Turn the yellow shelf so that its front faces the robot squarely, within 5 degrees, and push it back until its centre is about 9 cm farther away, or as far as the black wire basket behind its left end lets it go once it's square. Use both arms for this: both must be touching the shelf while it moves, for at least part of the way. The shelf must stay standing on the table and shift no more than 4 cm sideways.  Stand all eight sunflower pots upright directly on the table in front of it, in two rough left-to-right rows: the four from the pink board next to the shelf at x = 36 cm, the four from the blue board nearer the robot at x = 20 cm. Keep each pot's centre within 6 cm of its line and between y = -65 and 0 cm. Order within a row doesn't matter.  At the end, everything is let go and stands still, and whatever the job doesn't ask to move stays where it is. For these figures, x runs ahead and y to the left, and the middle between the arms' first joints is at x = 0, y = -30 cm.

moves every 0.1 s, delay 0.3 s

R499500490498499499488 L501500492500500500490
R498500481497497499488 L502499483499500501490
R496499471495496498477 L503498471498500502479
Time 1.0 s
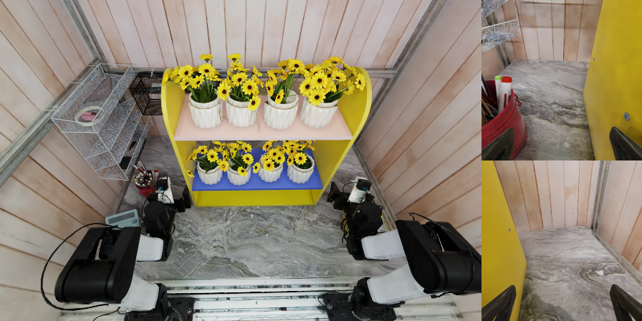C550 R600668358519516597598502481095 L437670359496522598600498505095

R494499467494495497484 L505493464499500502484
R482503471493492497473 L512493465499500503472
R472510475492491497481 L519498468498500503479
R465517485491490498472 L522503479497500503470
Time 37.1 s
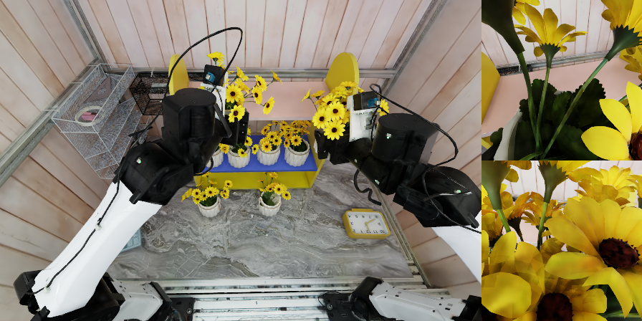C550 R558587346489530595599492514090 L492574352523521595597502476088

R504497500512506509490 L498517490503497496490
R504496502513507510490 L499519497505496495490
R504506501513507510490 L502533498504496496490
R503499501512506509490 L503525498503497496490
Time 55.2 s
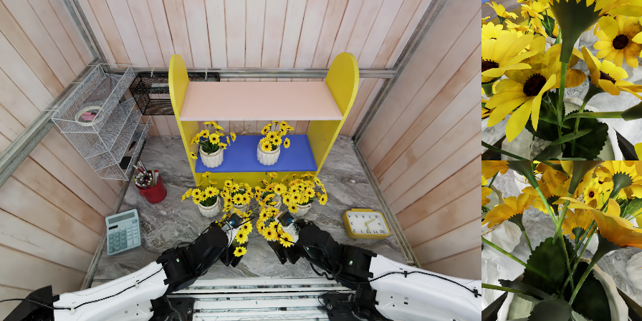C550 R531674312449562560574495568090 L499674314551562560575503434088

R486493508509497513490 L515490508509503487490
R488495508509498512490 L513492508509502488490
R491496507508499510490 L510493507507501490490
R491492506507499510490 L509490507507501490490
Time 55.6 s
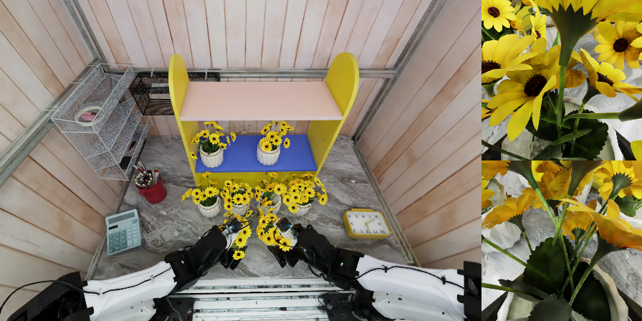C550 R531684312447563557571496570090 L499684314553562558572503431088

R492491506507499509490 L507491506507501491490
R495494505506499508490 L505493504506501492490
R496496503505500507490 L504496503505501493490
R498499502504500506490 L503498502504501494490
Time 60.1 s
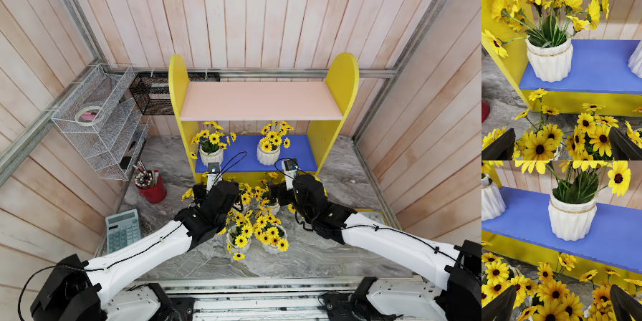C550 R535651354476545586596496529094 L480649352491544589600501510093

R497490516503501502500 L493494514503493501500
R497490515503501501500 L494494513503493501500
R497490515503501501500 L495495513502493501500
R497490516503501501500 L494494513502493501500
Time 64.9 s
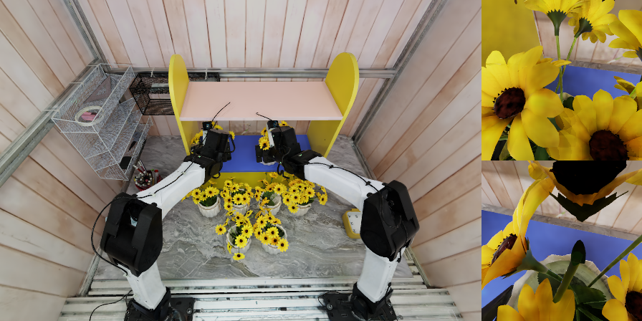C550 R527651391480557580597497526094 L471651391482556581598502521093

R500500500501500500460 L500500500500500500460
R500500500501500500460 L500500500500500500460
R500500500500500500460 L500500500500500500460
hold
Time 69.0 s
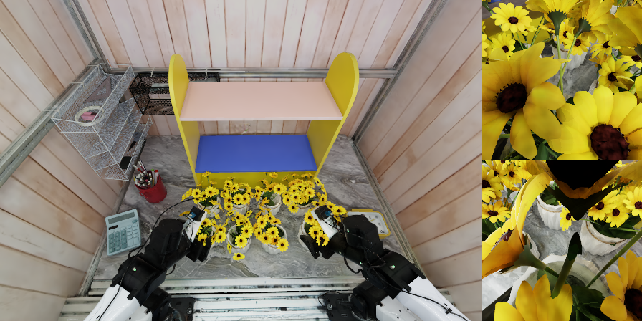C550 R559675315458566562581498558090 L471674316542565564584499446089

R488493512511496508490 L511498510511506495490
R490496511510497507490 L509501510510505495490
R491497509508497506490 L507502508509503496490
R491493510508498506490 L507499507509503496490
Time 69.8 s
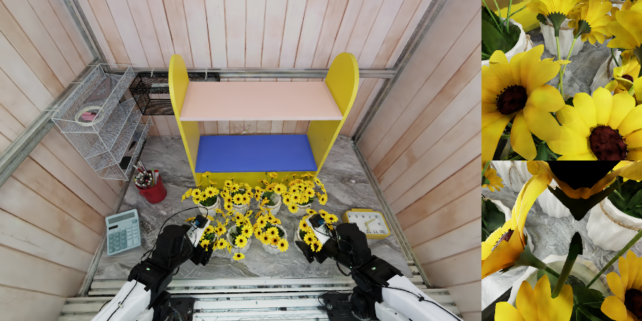C550 R558687316455563563580497560090 L472686318546563563581499441089

R494498505504498504490 L505500504506502497490
R495497503503498504490 L504500502505502497490
R496497501502498503490 L503500500504502498490
R497497499502498503514 L502500498503502498514
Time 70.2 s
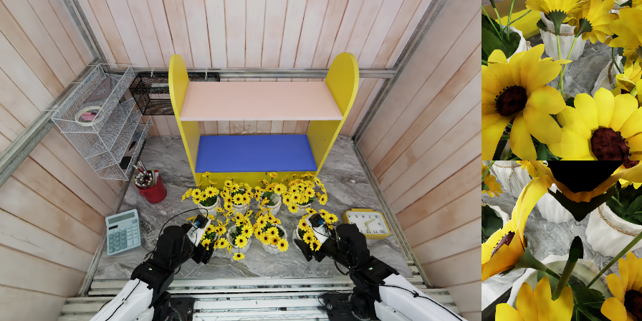C550 R557687318453560565580497561090 L473686320548559565580500441089

R497498499501499502506 L502500498502501498506
R497497499501499502505 L502501497501501498505
R497498498 L501503496
R498499498 L501504496
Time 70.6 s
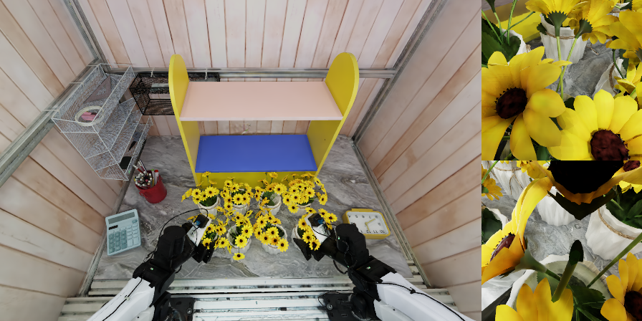C550 R557687319452559565579497561092 L473686320549558566580501440091

R499500498 L500503497
R499501498
R499501498
R500502498
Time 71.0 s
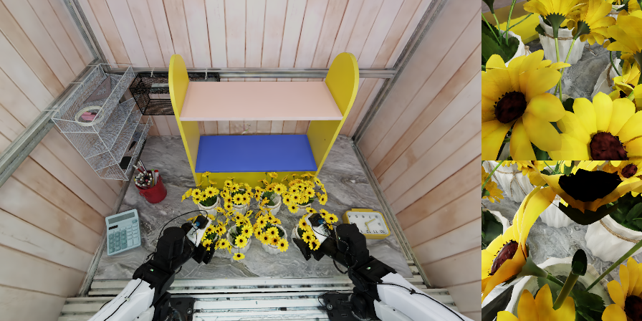C550 R557686319452558566579497561094 L474686320550557566580500440093

hold
hold
hold
hold
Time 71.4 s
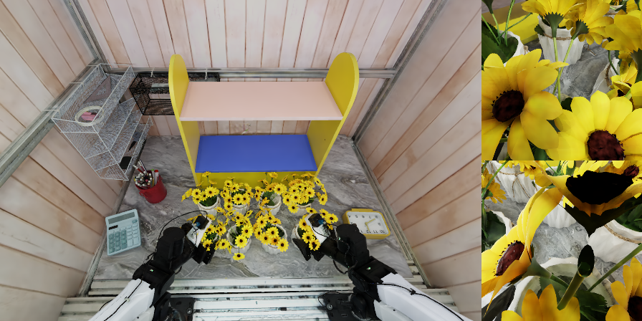C550 R556686318451557566579497562094 L474686320550556566580500439093

R503492496 L497492495
R506484492498500499500 L494484492499500501500
R509472488 L491473487498500502500
R511465486496500498500 L489468485495501504500
R512460485494500496500 L489462483493502505500
R512461482491499495500 L489462481491502506500
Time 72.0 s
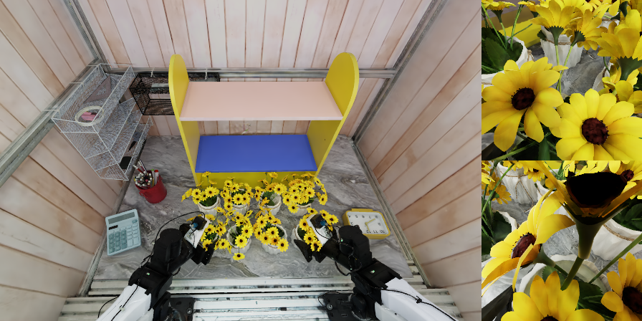C550 R557682317450555567579497561094 L472681319551552569580501440093

R510456484492499494500 L492458481491502505500
R509450485493498495500 L494453482491502505500
R507448487494498495500 L495451485492502505500
R507450489494498495500 L495452487492502505500
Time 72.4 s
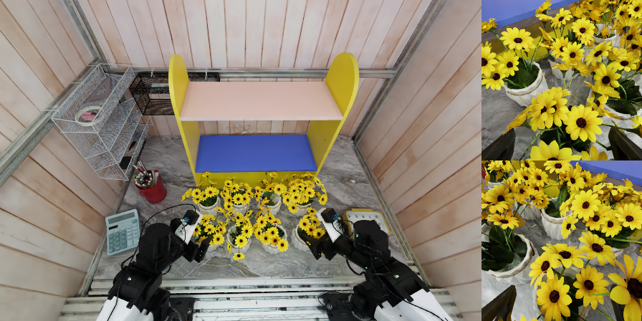C550 R560667315451556567580498560094 L470666317550554568580501441093

R506461490494499495500 L495463488493501504500
R505469491495499495500 L495472488493501504500
R504485492496499496500 L496487489494501503500
R504494495497499497500 L497495492495501503500
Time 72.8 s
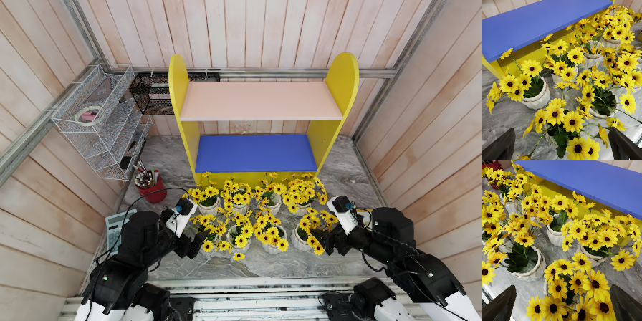C550 R561646313452559565579498561094 L469646314549557566580501440093

R504500497498499497500 L499501494496501503500
R502498498 L500500496498502502500
R501495500 L500497498
R500494500 L500495499
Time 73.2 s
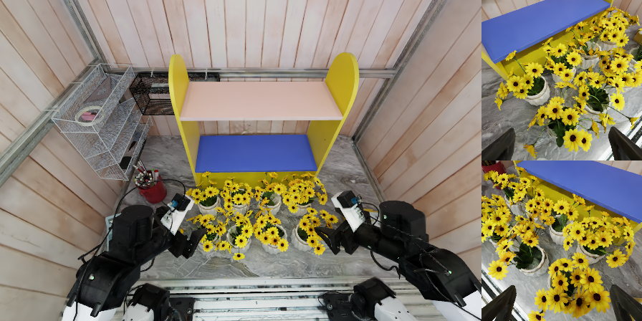C550 R562643311452562562579500561094 L468643312548560564580500440093

R500494501 L500495499
R500496501 L500496500
R500498500
hold
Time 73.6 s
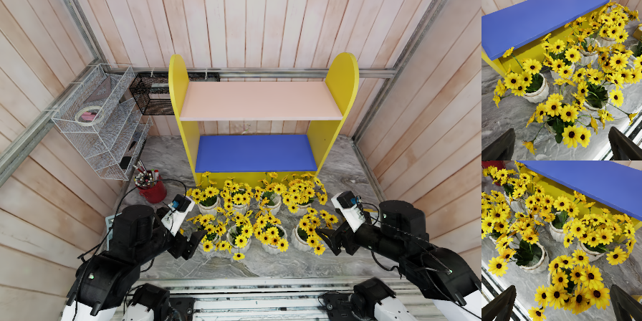C550 R562643310453563562579499562094 L468642312548561563579500439093

hold
hold
hold
hold
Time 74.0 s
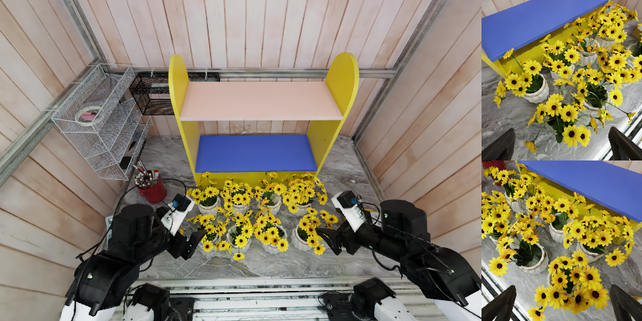C550 R563642310453563562578498562094 L468642312548561563579500439093

hold
hold
hold
hold
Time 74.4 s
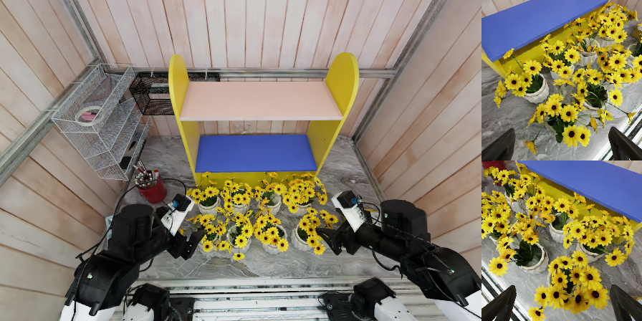C550 R563642310453563562578498562094 L468642312548561563579500439093

hold
hold
hold
hold
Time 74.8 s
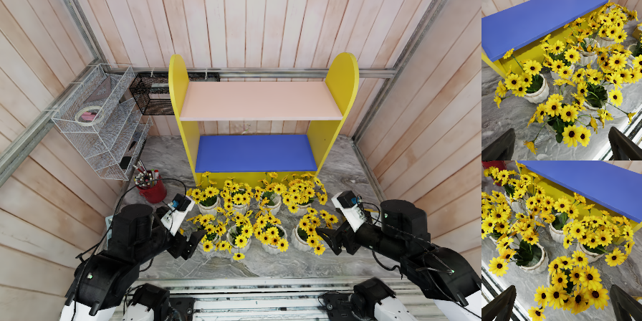C550 R563642310453563562578498562094 L468642312548561563579500439093

hold
hold
hold
hold
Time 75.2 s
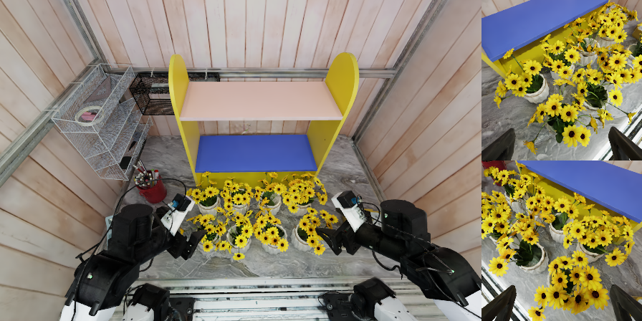C550 R563642310453563562578498562094 L468642312548561563579500439093

done
